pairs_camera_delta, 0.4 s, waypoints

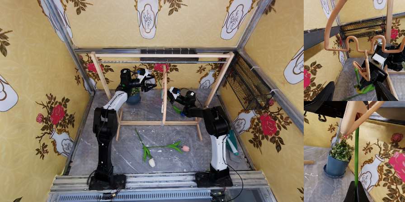R 97 -67 944, -84 -47 26, 52 -83 21, 4. L 13 -128 849, 98 -13 13, 17 86 -48, 65. Camera 894, 1 -64 -77

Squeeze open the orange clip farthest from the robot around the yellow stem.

R: position x=+2 y=-1 z=-4 rotation rx=+1.8 ry=-0.1 rz=-0.3 grip=-4 | L: position x=+0 y=-1 z=+0 rotation rx=-0.1 ry=+0.3 rz=+0.4 grip=+1
